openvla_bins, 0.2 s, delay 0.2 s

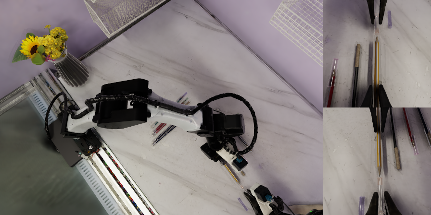R 292 293 695, -41 -34 84, 82 -54 18, 10. L 217 187 727, 38 77 52, -83 53 -18, 5. Camera 779, 0 -30 -96

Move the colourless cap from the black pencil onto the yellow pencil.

124 122 130 129 128 127 0 128 128 128 128 128 128 0
